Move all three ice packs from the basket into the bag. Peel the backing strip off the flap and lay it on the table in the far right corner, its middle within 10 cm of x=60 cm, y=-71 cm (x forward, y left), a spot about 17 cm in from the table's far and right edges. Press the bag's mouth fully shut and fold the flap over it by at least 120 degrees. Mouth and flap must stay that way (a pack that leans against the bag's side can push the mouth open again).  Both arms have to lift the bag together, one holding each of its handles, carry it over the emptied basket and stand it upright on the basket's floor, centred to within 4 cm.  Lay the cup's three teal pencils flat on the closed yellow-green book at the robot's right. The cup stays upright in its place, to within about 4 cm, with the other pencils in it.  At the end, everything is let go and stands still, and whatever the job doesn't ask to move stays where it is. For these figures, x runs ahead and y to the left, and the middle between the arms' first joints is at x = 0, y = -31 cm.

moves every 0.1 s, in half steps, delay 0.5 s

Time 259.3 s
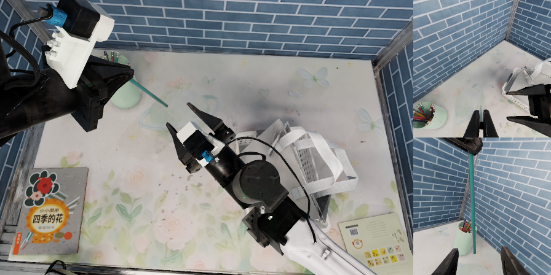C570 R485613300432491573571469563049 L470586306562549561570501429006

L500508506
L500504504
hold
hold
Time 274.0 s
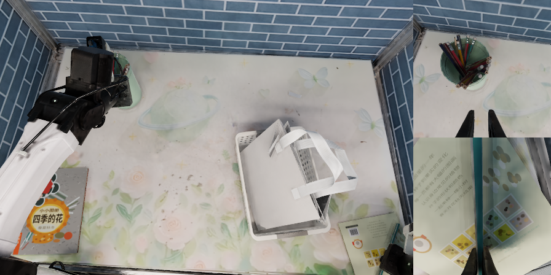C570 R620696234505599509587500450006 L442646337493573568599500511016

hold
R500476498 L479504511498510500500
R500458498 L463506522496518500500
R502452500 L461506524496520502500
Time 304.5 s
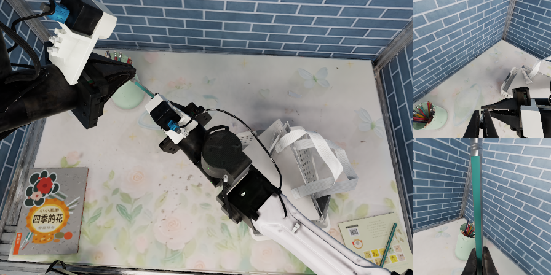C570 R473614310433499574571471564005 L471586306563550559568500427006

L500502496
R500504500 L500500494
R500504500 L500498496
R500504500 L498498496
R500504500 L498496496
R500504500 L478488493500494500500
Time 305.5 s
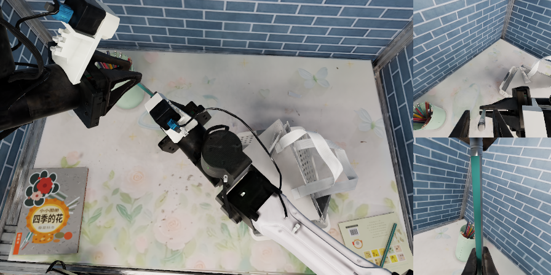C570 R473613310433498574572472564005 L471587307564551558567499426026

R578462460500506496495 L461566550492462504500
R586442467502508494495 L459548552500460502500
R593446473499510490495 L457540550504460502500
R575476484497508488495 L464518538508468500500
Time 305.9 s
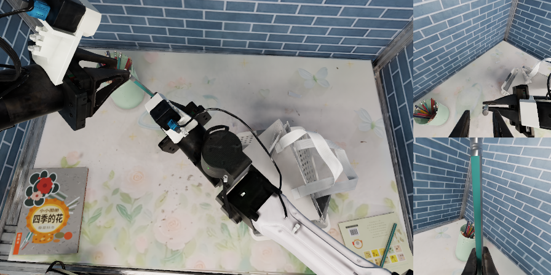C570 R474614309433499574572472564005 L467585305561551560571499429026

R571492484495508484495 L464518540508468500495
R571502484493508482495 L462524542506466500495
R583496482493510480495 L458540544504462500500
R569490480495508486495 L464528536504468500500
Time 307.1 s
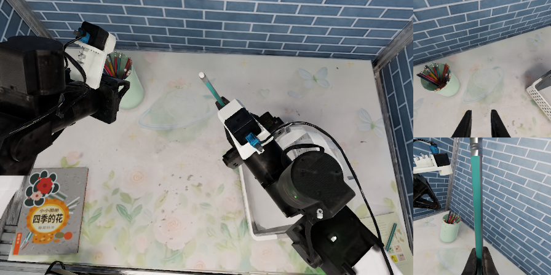C570 R505598300444504583578468554005 L457616319532565568592495461022

R566474468500508492495 L462560544496466504500
R570478466497508490495 L458556544498464504500
R586480465497512490495 L455564548498460504500
R566480468498508492495 L460558538498466504500
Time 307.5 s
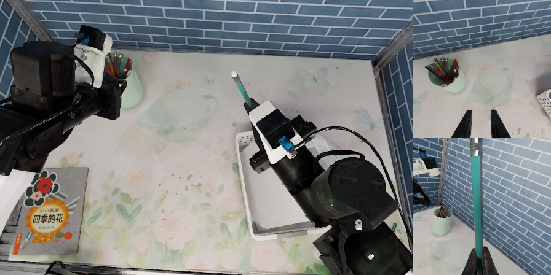C570 R517596298450507586580466549005 L453622323523567571596496473022

R564484465498508492495 L458560538496466504494
R568492464495510490495 L456560540498464504494
R584498461491514490495 L452568547496460504500
R562494465494510492495 L458558536498466504500
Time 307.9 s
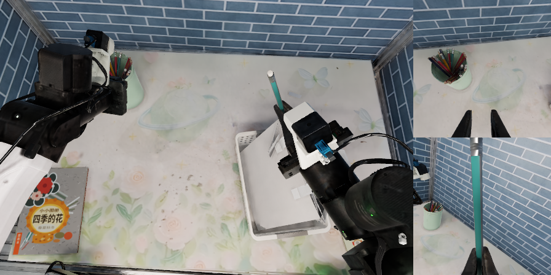C570 R528593296457509590583464543005 L450631328513570570599497485022

R560496459494510492495 L465538524500474504500
R562508459489512491495 L473512513504482504500
R578516456487518491495 L476502509504486504500
R560510461490512493495 L478504507504488504500
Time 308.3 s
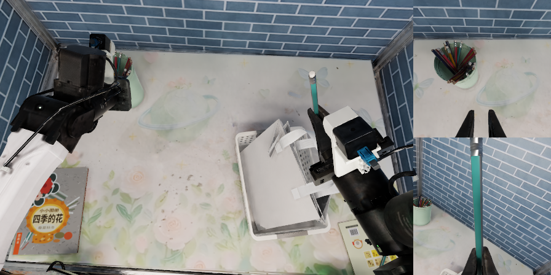C570 R540591293465511593585463537005 L447640333504573569600498497016

R556516457488512493495 L480504507502488502500
R558524457486514493495 L480504507502488502500
R572534454482520493495 L482506505502490502500
R571542450478522495495 L486506505502494502500
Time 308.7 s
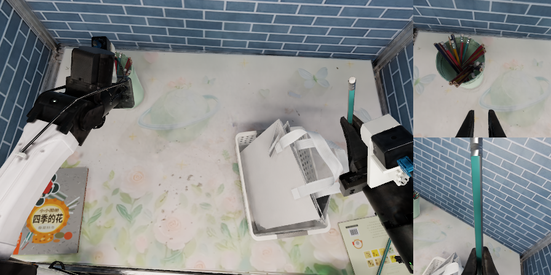C570 R552590289475515596588462529005 L445645336498574567600499505016

R567548448476522495495 L494508502
R556550453476518497495 L498506500
R554556453474518497495 L500504500
R552564453472518499495 L502504500
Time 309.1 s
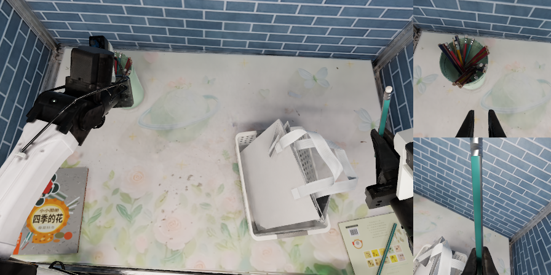C570 R563592285487520597590461521005 L444645336495573568600499508016

R544564458474516501495 L502504498
R542572458472516503495 L502504498
R540582458468518506495
R534578462470516506495
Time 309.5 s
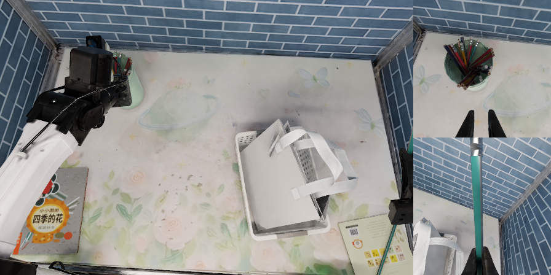C570 R576598280502530595592462510005 L442645337493573568599500510016

R532580460468516508495
R536584458468518508495
R532578460470516508495
R530584458468516510495
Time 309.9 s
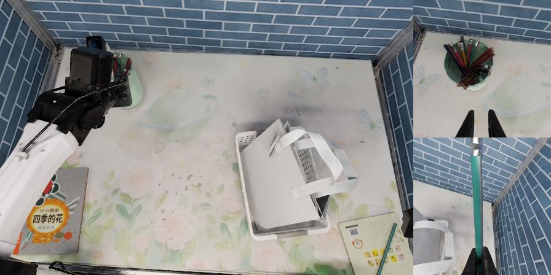C570 R586605274515540591593463501005 L442646337493573568599500511016

R530584458469516512495
R528580460471516514495
R526586461471516516495
R524590461469516518495
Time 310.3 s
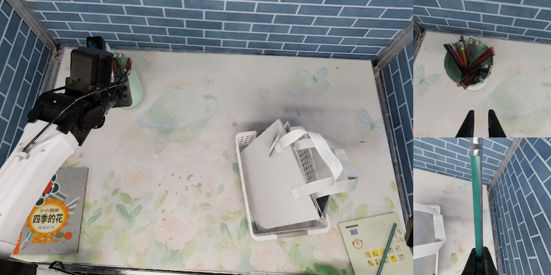C570 R594614269525551583594466493005 L442646337493573568599500511016

R518584463471512518495
R518586461471514520495
R518588457471514520495
R514584457473512519495
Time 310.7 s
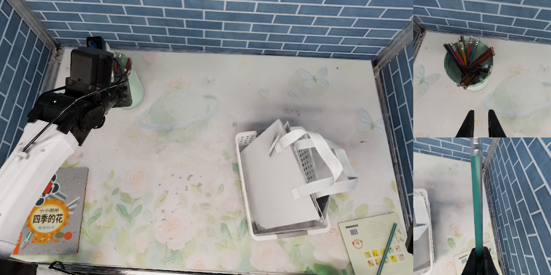C570 R600624264532562572594469485005 L442646337493573568599500511016

R512584457473512521495
R512584457475514523495
R508582458475514523495
R506586456477514525495
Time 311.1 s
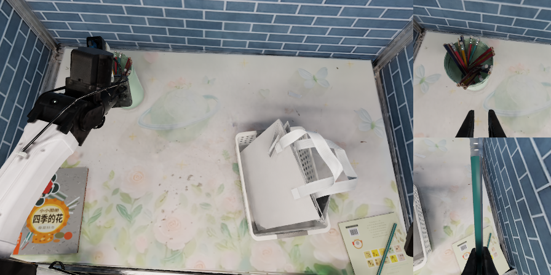C570 R606635260535572560594474478005 L442646337493573568599500511016

R506586454477514525495
R506582454479514523495
R504580458481512525495
R506582458481512525495
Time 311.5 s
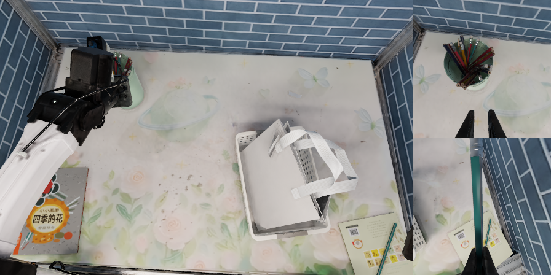C570 R612647254534582546593479470005 L442646337493573568599500510016

R506580460483512525495
R497558472489506519495
R495546476493504516495
R493540476495504514495
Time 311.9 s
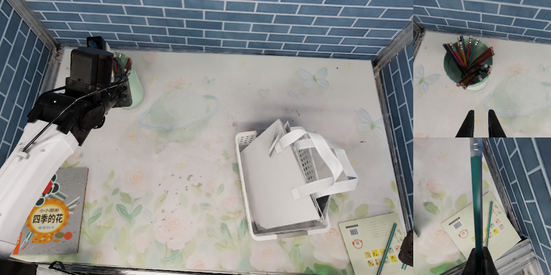C570 R615660248528590533591486462005 L442646337493573568599500510016

R491544474495506516495
R487544479495504516495
R485536483495502514495
R485530485497500514495
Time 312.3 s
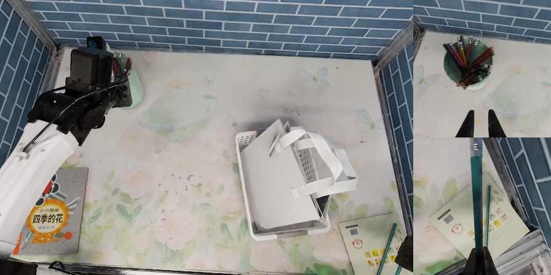C570 R618671242521595523589491455005 L442646337493573568599500510016

R483528485497500514495
R481528483497500514495
R479528485497500514495
R479526485497500514495
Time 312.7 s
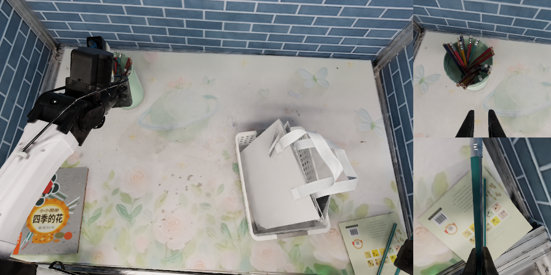C570 R620676240519596519587493450005 L442646337493573568599500510016

R479522487497498514495
R477516489499498512495
R476514491499496512495
R474512491499496512495
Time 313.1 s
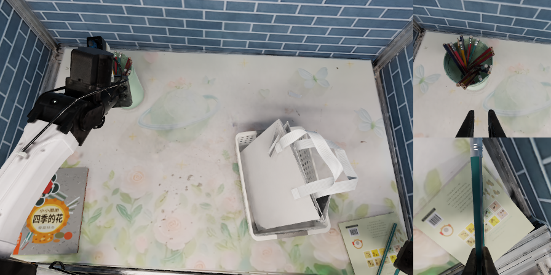C570 R621679238517597518585494448005 L442646337493573568599500510016

R474512491499496512495
R474512491499496512495
R474510491499498510495
R480506495498498508495
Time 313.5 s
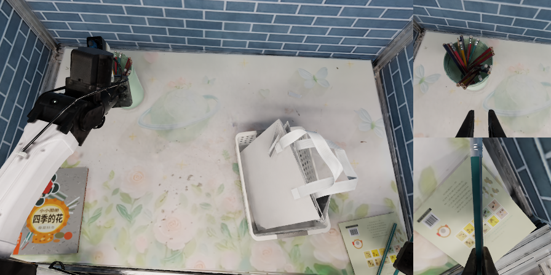C570 R621680238516597517585495447005 L442646337493573568599500510016

R486502497
R494498498
hold
hold
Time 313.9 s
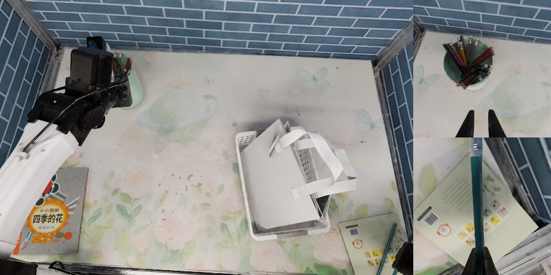C570 R620681237515598517585496448005 L442646337493573568599500510016

hold
hold
hold
hold
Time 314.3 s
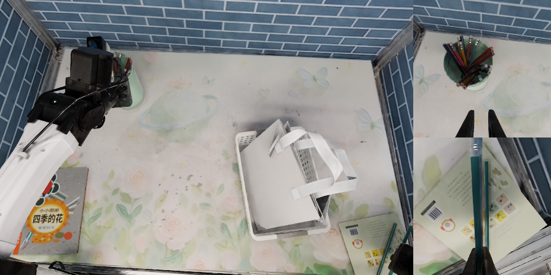C570 R618682236511598516586499449005 L442646337493573568599500510016

hold
hold
R500530502494500504495
R498560504488500509495
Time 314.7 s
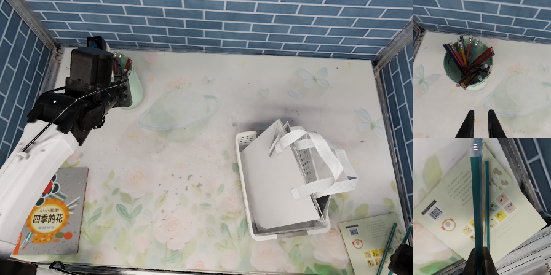C570 R618682236511598516586499449005 L442646337493573568599500510016

R498560504488500509495
R502562504486500505495
R510558505488502501495
R512554503490502499495
R510548499492504498495
R514526501496504494495
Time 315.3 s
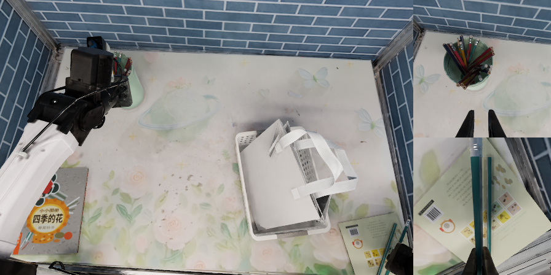C570 R617686236508599514586500449005 L442646337493573568599500510016

R512514503498504494495
R510510501498502496514
R504510498496502498510
R502508496496502500507
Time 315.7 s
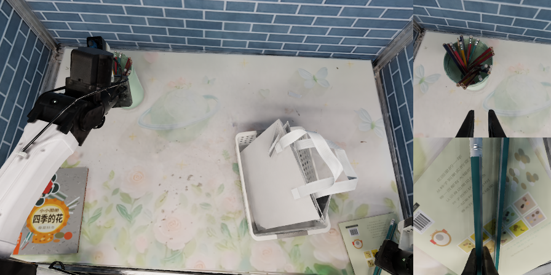C570 R616695237503600509587501450005 L442646337493573568599500510016

R500508496
R500508496
R500506498
hold
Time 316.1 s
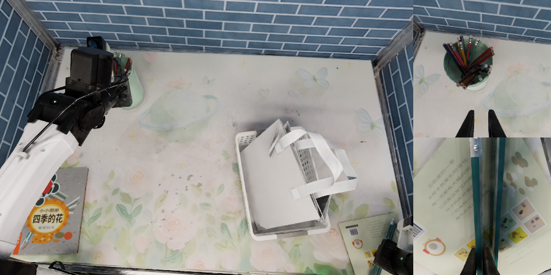C570 R617697237506599509587500450011 L442646337493573568599500510016

R500476498 L483504513496510500500
R500456498 L469506524494518500500
R502452500 L465506526494520500500
R506444502506502494500 L473506525494520502500
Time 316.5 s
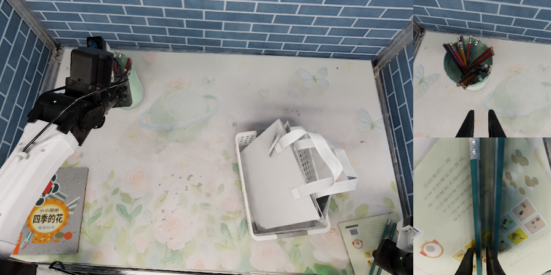C570 R617697237506600508586499449015 L442646337493573568599500510016

R502448500508502494500 L489504519494520502500
R500450500510500493500 L493502516496518502500
R502454502510500495500 L491502515496516500500
R504458504512500495500 L487504513496512500500
